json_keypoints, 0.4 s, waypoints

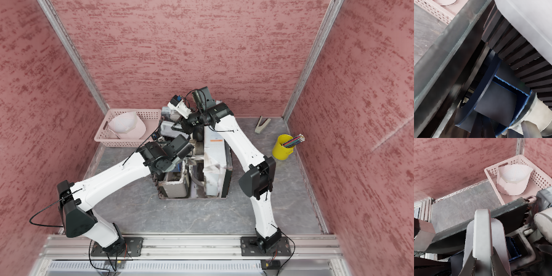R 392 68 311, 13 84 -53, 93 -29 -23, 15. L 300 81 227, 63 10 -77, 46 -85 27, 0. Camera -121 -68 885, 62 0 -79, 0 -100 0
{"right": {"points": [375.7, -32.6, 374.6, 375.2, 73.1, 315.2, 407.9, 62.9, 307.2]}, "left": {"points": [224.3, 68.7, 318.9, 305.1, 72.6, 229.7, 295.9, 89.6, 224.4]}}

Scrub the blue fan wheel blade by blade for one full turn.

{"right": {"points": [364.9, -68.2, 394.2, 370.3, 33.9, 330.6, 388.7, 27.8, 325.6]}, "left": {"points": [229.8, 66.3, 312.4, 310.9, 71.3, 223.6, 301.6, 88.2, 218.2]}}
